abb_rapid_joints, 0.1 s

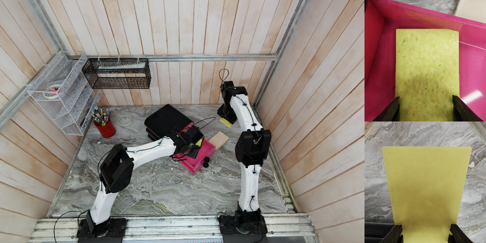R joints 5 126 128 -79 10 48, 474 -302 171, 23 -15 -96, -71 -71 -5, 56. L joints -53 123 100 -40 -12 -22, 340 -92 91, 43 -22 -88, -48 -88 -1, 63. Camera -123 -49 880, 64 0 -77, -2 -100 -1
T_ROB_R: MoveAbsJ [4.6,126.1,127.5,-78.6,10.5,48.3], vmax, fine, tool0;
T_ROB_R: g_MoveTo 56.1;
T_ROB_L: MoveAbsJ [-53.5,123.3,99.9,-40.1,-12.1,-22.1], vmax, fine, tool0;
T_ROB_L: g_MoveTo 62.9;

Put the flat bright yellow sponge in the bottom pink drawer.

T_ROB_R: g_MoveTo 52.0;
T_ROB_L: MoveAbsJ [-54.8,119.9,103.3,-46.3,-9.8,-17.5], vmax, fine, tool0;
T_ROB_L: g_MoveTo 58.3;
